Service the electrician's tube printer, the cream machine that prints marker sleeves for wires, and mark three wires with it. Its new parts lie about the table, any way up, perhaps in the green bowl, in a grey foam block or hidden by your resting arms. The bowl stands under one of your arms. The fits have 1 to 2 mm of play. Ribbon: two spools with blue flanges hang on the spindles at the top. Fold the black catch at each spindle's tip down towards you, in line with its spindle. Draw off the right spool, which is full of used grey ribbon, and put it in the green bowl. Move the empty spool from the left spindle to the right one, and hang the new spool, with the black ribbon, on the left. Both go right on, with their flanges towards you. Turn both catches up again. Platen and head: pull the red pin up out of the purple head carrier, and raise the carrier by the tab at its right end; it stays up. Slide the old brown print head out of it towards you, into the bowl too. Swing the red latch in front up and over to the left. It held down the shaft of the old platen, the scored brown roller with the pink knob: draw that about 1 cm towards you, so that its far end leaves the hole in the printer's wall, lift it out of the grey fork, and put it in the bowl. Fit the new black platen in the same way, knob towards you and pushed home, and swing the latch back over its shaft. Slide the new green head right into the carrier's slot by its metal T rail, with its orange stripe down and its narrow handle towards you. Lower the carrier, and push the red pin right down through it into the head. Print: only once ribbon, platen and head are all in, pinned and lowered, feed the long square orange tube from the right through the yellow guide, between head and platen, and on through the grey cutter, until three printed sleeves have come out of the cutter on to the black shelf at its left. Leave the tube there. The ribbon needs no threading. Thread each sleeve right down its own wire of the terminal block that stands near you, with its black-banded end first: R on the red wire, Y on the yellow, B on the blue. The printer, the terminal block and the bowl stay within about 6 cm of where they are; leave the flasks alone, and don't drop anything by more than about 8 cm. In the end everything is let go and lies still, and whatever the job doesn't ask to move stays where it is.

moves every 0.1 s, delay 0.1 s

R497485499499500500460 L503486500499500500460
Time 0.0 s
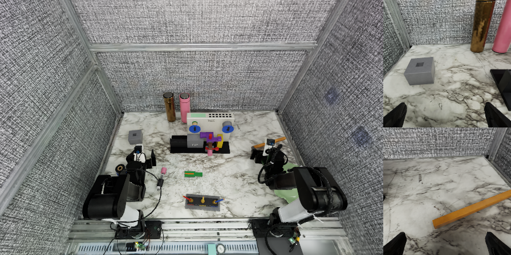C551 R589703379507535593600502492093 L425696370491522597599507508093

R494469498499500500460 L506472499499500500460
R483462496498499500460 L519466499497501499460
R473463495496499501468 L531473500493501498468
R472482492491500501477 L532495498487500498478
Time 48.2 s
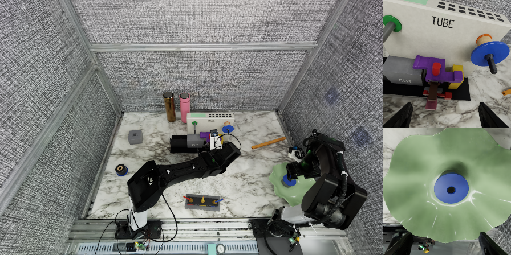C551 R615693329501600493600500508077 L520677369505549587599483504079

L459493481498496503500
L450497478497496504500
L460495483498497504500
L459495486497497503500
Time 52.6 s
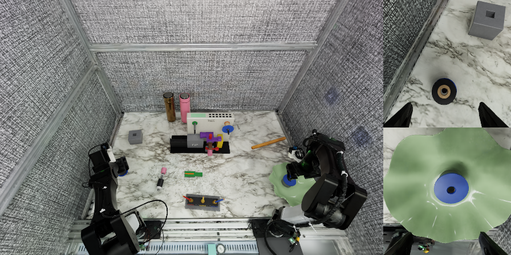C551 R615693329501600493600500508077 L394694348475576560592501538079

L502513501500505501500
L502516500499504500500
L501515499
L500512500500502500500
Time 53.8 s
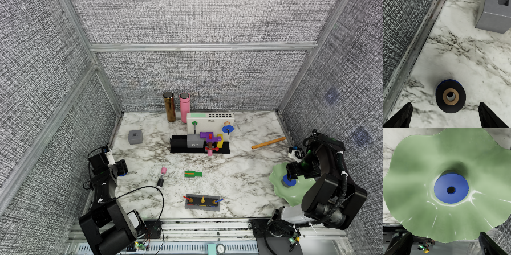C551 R615693329501600493600500508077 L392702349476577559593501536079

L504504497
L504503498
L503501499
L501498500
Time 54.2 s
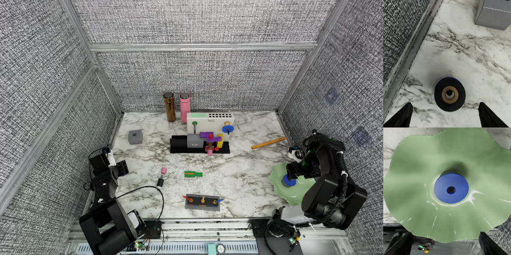C551 R615693329501600493600500508077 L392704348477577559593501536079

L501498500
L500498500
hold
hold
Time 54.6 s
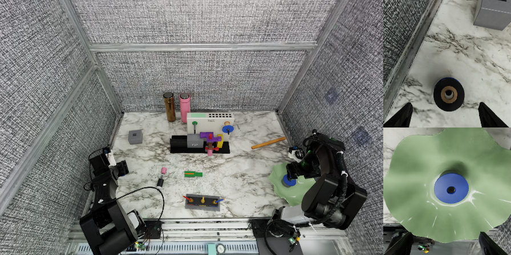C551 R615693329501600493600500508077 L393703348477577560594501535079

hold
L498505505501500500500
L496511511502500501500
L496519513
L498524514
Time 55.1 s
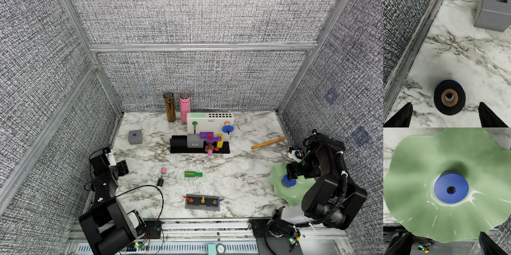C551 R615693329501600493600500508077 L392705349476576560594502535079

L498515510
L499512509501499500500
L500511508
L502515506499499499500
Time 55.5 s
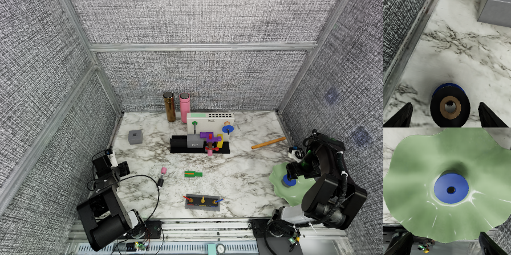C551 R615693329501600493600500508077 L391710351477576561594501534079

L503517503
L501511502
L499509503
L499508504
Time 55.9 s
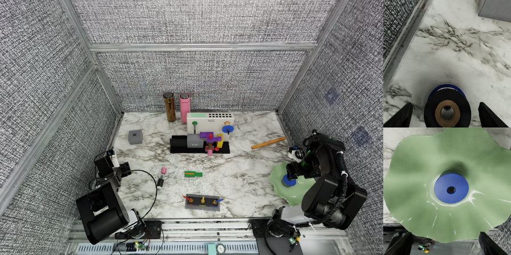C551 R615693329501600493600500508077 L392714352478576560594501534079

L499511503
L501512500
L502512499
L501509500
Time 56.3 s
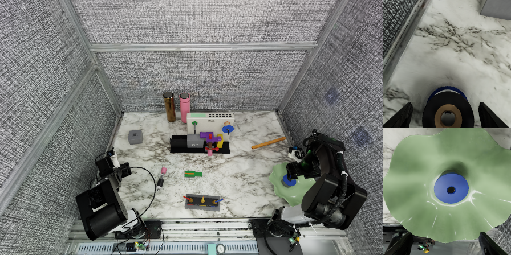C551 R615693329501600493600500508077 L392716352478576561594501534079

L500506501
L500505501
L501504501
L501505500
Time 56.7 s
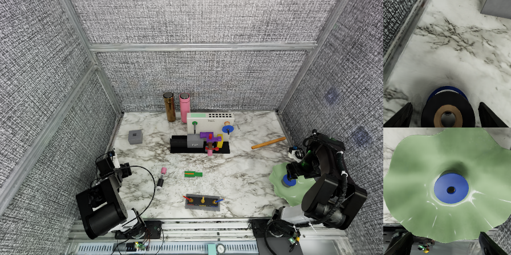C551 R615693329501600493600500508077 L392717352477576561594501534079

L501506500497499499500
L501505499
L500502500
hold
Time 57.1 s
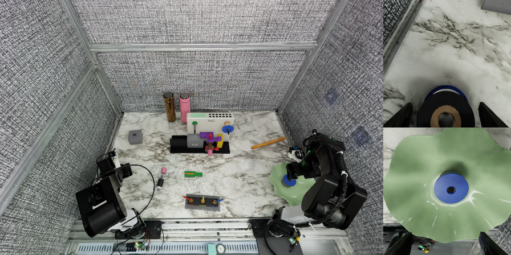C551 R615693329501600493600500508077 L392718352478577560594500534079

hold
hold
hold
L499498502500500500460
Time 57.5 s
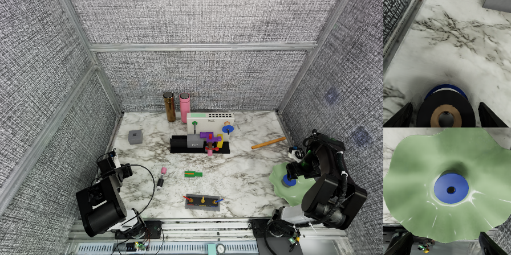C551 R615693329501600493600500508077 L392719352478578559594500535079

L499498502501500500460
L500499501501500500460
L500499500501500500460
L500500500500500500460
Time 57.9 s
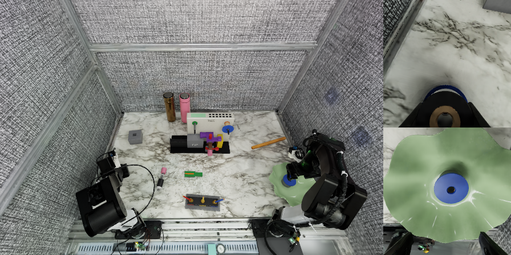C551 R615693329501600493600500508077 L392718352478578559594501535052

L500500500500500500460
L502492497499500499490
L504485494497500498490
L502473497499500499490
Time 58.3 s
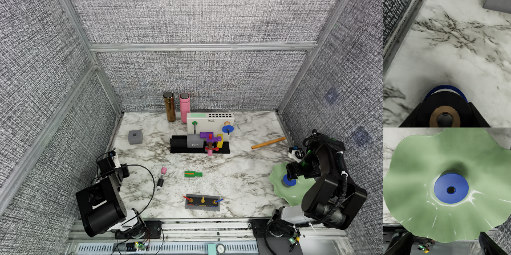C551 R615693329501600493600500508077 L392718352478578558594500535052

L498462503502500502490
L497470504503500502490
L499483502
L501496498
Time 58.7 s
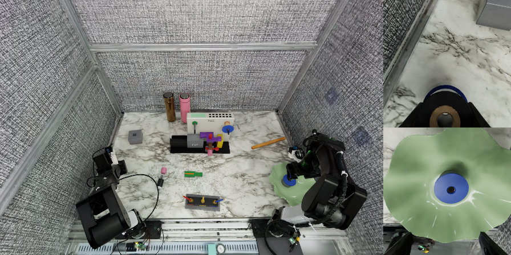C551 R615693329501600493600500508077 L392709353477577559594501535052

L501498498
L500496500
L499495501
L499495501
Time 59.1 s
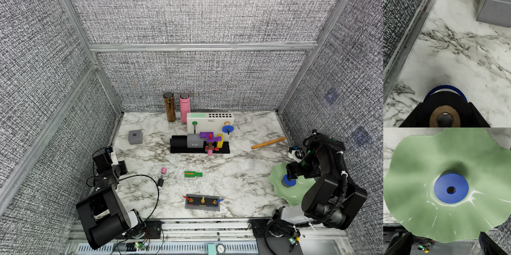C551 R615693329501600493600500508077 L392710352478578558594500535052

L499495502
L499496501
L499498501
L499498501
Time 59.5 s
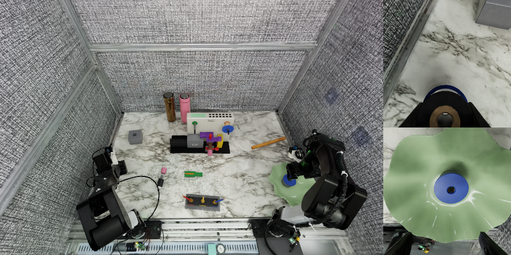C551 R615693329501600493600500508077 L392709352478578559594501535052

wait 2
R488498501505498502500 L513493501498502496490
R476495503509496504500 L527487501495503492490
R465493503513494505500 L539482501493505488490
R471496501509496506500 L531488498494503490490
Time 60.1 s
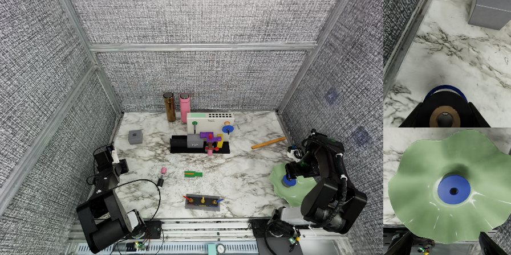C551 R612691329502600498599498511077 L396705353481579559595498532052

R469498502509497507500 L533495493491502488490
R466498503510497508500 L538498490489502485490
R459497503512495509500 L546492493488503484490
R470497503509497508500 L533492494491502487490
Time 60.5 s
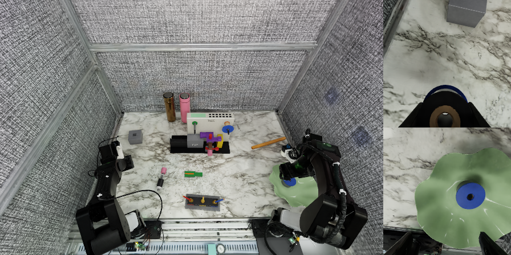C551 R603689330498600509599500517077 L406700354491583555595492529052

R470497504509497508500 L534492492491502487490
R467498504510497508500 L537493490489502486490
R460497504512495509500 L546489491489504484490
R470496504510498508500 L535493493491503487490
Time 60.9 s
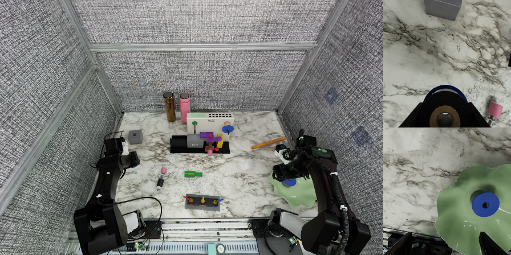C551 R593686330493598520597502523077 L416695355501587550595484526052

R471496506510498508500 L534495491489502486490
R468497507510497508500 L538496490487502485490
R461496506512495509500 L546492492487504483490
R472496506510498508500 L535495492489503487490
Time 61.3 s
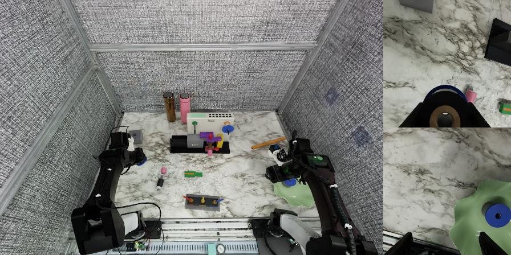C551 R584684331487595530595504530077 L427690355513588545594475523052

R472495507510499508500 L534496490488502487490
R469495508511498508500 L537495490486502486490
R462494508513496508500 L546491492486504484490
R474495508510499507500 L534494492489503487490
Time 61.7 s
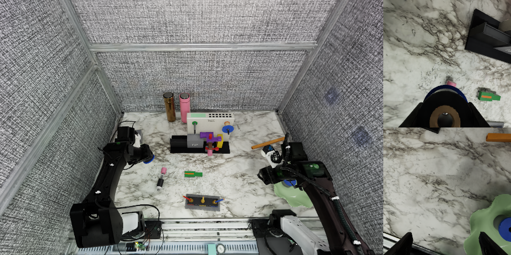C551 R574682331480590539593505536077 L438685355524589539592466521052

R476494511510501506500 L534495490488503487490
R474493512511501506500 L537494489486503486490
R466493511514498507500 L545489491485504484490
R477493511512500506500 L535493492488503487490
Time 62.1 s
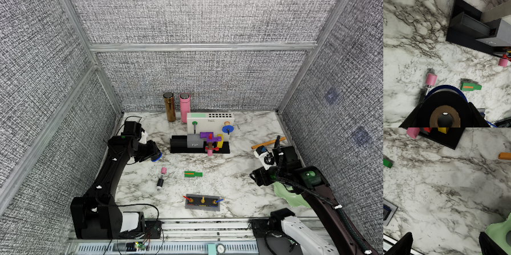C551 R564680331472584546590507543077 L448681355535588532589458520052

R477491514512502506500 L534493490487503487490
R473489515513501506500 L537493489486503486490
R465489513515498507500 L545488491485505485490
R476491513512501506500 L534492492487503488490
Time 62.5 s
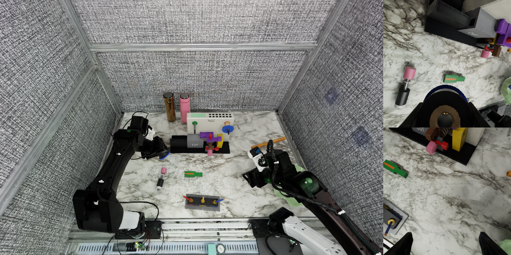C551 R555678331465578553587506549077 L459676355545586525584450519052

R477489515513502506500 L534492491487503487490
R472486516515501507500 L536491490486503487490
R464486514517499508500 L544487490485505485490
R474488513514501507500 L534491492487504488490
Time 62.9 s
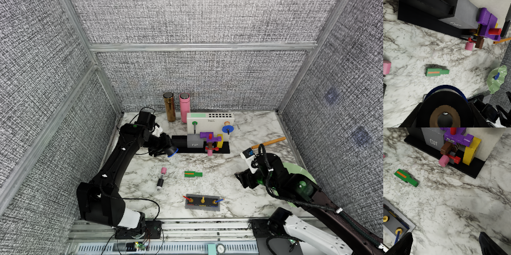C551 R546676332459571558584504554077 L469671355555582518579442520052

R474485515514502508500 L534491491486504487490
R471484516515501508500 L536490490485504487490
R463484514517499509500 L544486491484505485490
R472487513513500508500 L534490491487504488490
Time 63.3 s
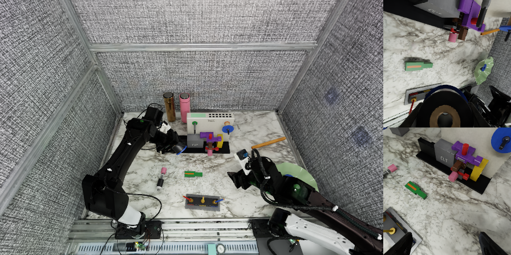C551 R537673333453561564582502558077 L480666355564576510574436521052

R470484514515500509500 L519497491489502492490
R465480514517499510500 L508502492490501495490
R462480512517498510500 L505504493492501496490
R459479511519497510500 L505505494492501497490
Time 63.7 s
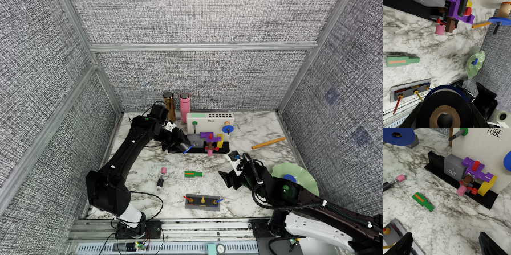C551 R529672334449553568579499561077 L485663355569572506570432522052

R458476512521497511500 L504505495493501497490
R461476511520497511500 L503505495494501498490
R460474511520497511500 L502503496496501499490
R461472511520497512500 L501502497
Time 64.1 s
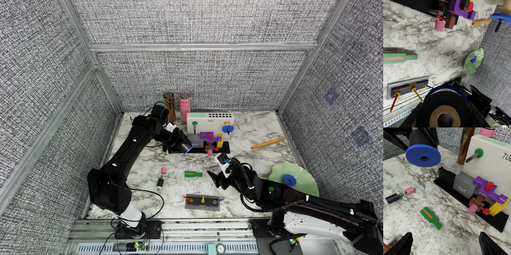C551 R515670335441540571575493566077 L486664354570571502568431525052

R462473509519496512500
R474477507515498510500
R480479509512499509500
R483482511510500508500
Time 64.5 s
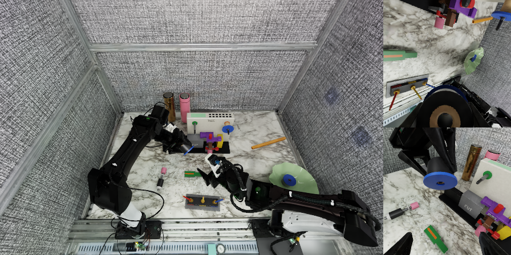C551 R504666337436527572572489568077 L487664353571571501568431526052

R484487512508500506500
R485488512507500506500
R487484510506499507500
R487481510506499507500
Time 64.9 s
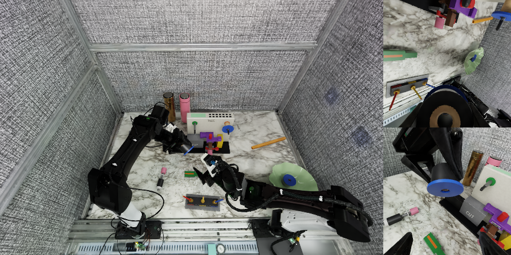C551 R500667339435523572571486569077 L487664353571571501568431526052

R487480510506499507500
R487482509505499507500
R488485509505499506500
R490486507504499506500
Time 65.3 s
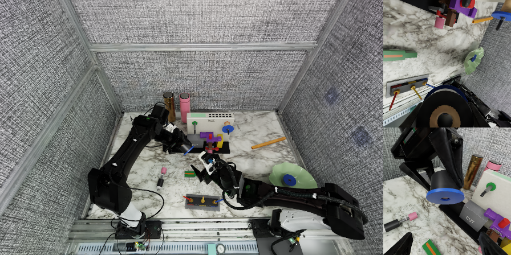C551 R498666341435521573572486568077 L487664353571571501568431526052

R493485505504499506500
R494485504504499506500
R495485504504499506500
R495486504503499505500
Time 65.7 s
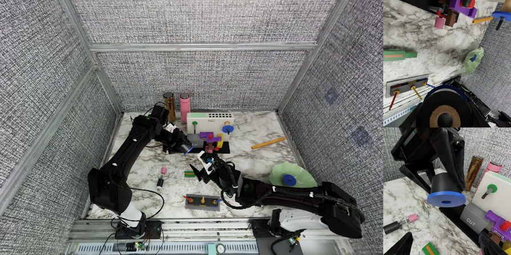C551 R496665342434519573571486568077 L487664353571571501568431526052

R496487504503500505500
R496489503502500504500
R497493502502500503500
R499496501
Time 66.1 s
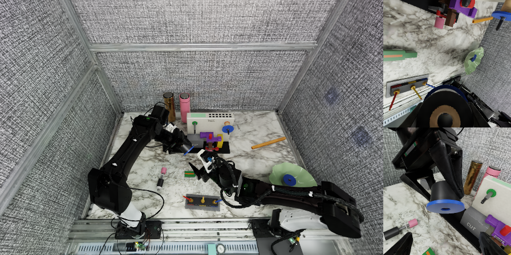C551 R495663343433516573572487568077 L487664353571571501568431526052

hold
hold
hold
hold
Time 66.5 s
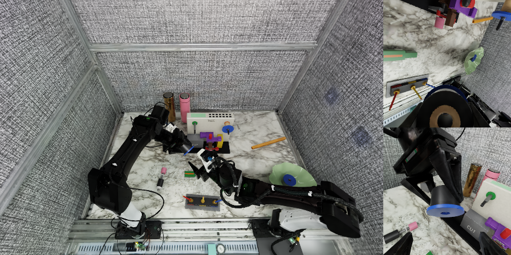C551 R495662343433514573572487568077 L487664353571571501568431526052

hold
hold
R500502500
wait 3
R494502505
R488502511501499500500
R483502515
R483499515
R486495510502499502500
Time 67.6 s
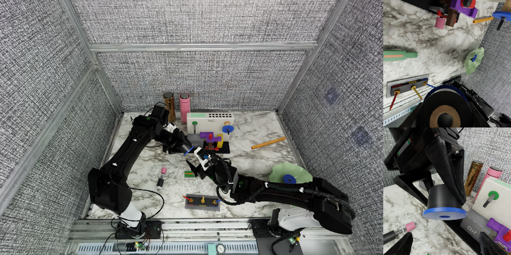C551 R492665346434516573572486568077 L486665353571571501568432526052

R488493508502499502500
R490494507
R491496508
R492498507
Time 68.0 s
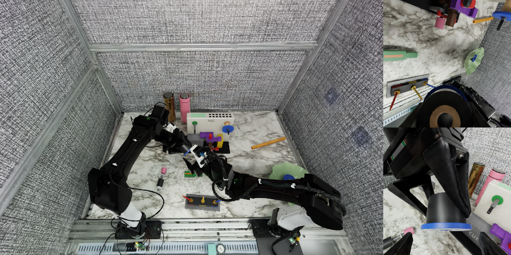C551 R489664349434515573572485568077 L486665353571571501568432526052

R494497505
R494497505
R494496506
R493497506
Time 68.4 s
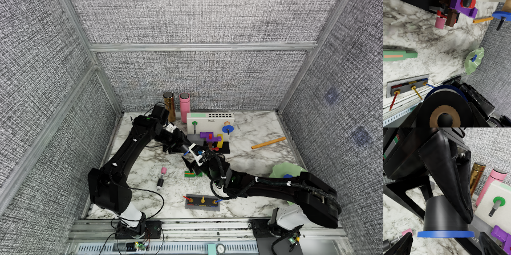C551 R487665351434516573572485568077 L487665353571571501568432526052

R495497503
R496496501
R497495500
R497495500
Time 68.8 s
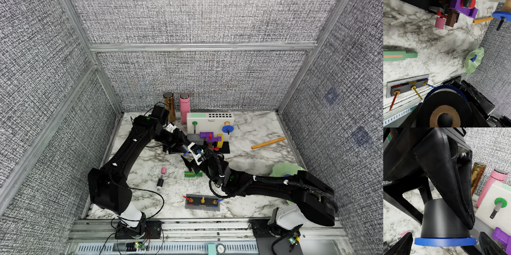C551 R486665352434515573572485568077 L487665353571571501568432526052

R498496500
R498496500
R498497500
R498498500
hold
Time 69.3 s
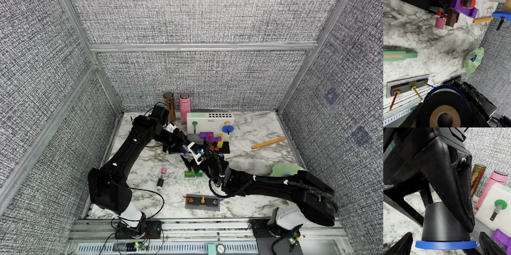C551 R486664352433514573572486568077 L487665353571571501568432526052

hold
hold
hold
R500501500500500500460
R500500500500500500460
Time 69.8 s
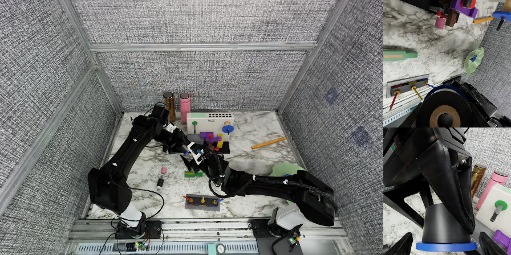C551 R486664353433514573572486568069 L486665353571571501568432526052

R500501500500500500460
R500500500500500500460
R500500500500500500460
R500500499
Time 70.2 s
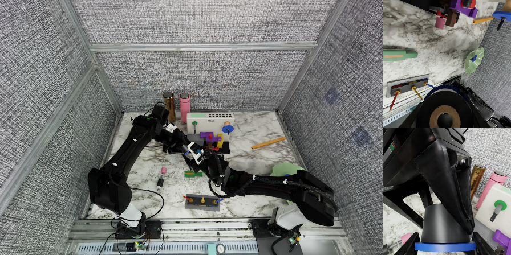C551 R486664353433514573572486568061 L486665353571571501568432526052

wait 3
L500499500500500500526
L500499500500500500526
L500499500500500500523
hold
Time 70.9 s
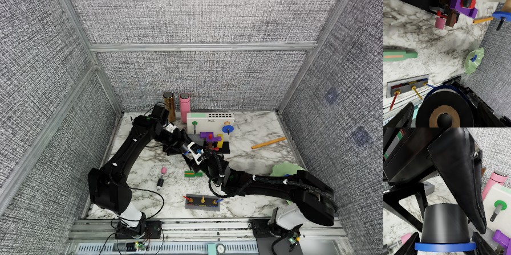C551 R486664353433514573572486568061 L487665353571571501568432526076

hold
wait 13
R502503503496506500490 L489491496498501500500
R504506507492511500490 L478482492497502501500
R505506508491513500490 L476480491497502501500
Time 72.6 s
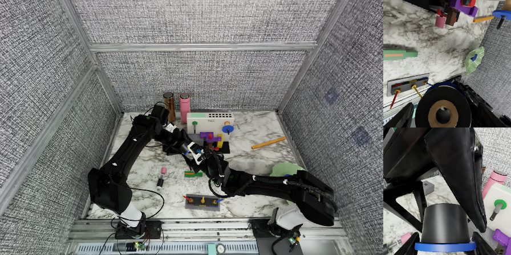C551 R486665353435515574573486567061 L486663353570571500569432525076

R506506511489517501490 L472480495500500501500
R508508513488520501490 L473482498502500501500
R510512515486524500490 L474491500508500505500
R512514515485526500490 L476500501514501509500
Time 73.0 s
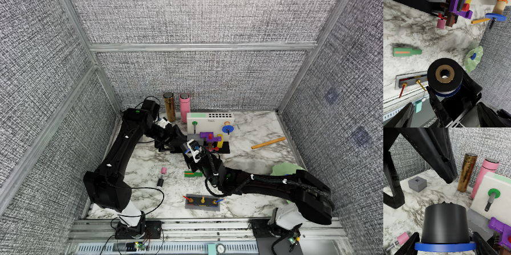C551 R487666355446523581582492557061 L478655353569572503570432523076

R515516514484526499490 L477510499518502513500
R517517513484527499490 L476511499523501515500
R518518513484527498490 L475510503526501516500
R518519512484527498490 L476510508527501516500
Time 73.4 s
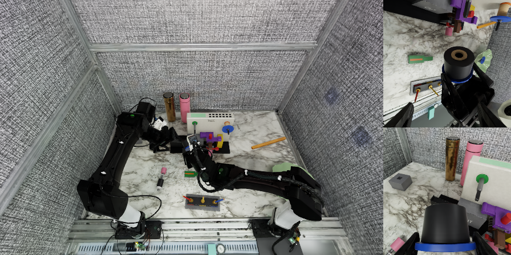C551 R489669360464535587592500538061 L472658351562578512577437512076

R520520510484527497490 L476511511528500517500
R522520510484528496490 L476512513528500517500
R523518521486525496490 L476510513529500517500
R524516530488522495490 L478506514529501516500
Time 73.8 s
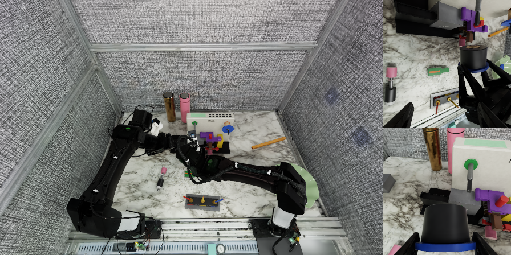C551 R489672363482548586598505517061 L466662351550582529585448498076

R525514526492517495490 L483502513523500512500
R521511514495511495490 L484502514523500513500
R514508501497506495490 L483504513524500514500
R507504498499503496490 L480506511527500515500
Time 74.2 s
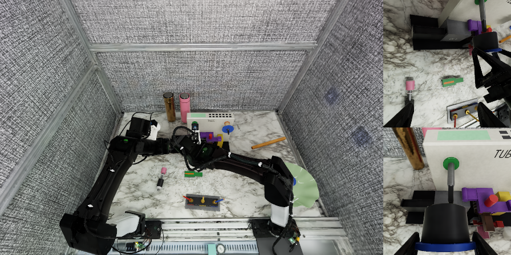C551 R494675371496555583600504502061 L461665353541580544591461487076

R505502499500503497490 L478504511529500516500
R504501499500502497490 L479500513529500515500
R504501499500502497490 L481498515527500514500
R503500500501502498490 L484496515524500512500
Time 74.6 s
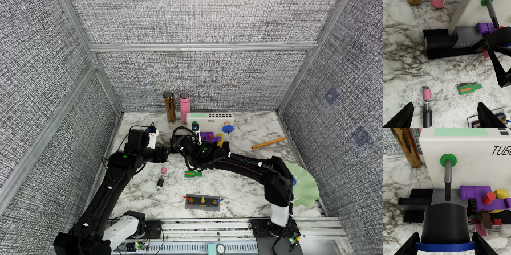C551 R495676371497557582600503501061 L456670352532574559595477478076

R503500500 L488494514518499508500
R502499501 L489493512516499507500
R502500501 L489494511516499507500
L487498508517499508500
